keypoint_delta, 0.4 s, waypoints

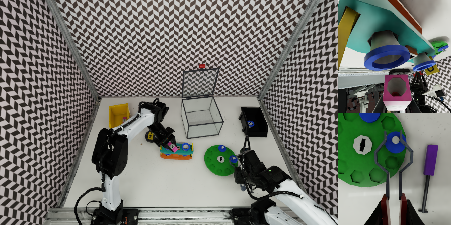R 321 802 282, 2 92 40, 100 0 -5, 27. L 11 746 391, 55 77 -32, 72 -23 66, 23. Camera 886, -1 77 63, 100 1 0

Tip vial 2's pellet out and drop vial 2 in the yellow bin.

R500500500500500500500500500 L493506506506485481517481488
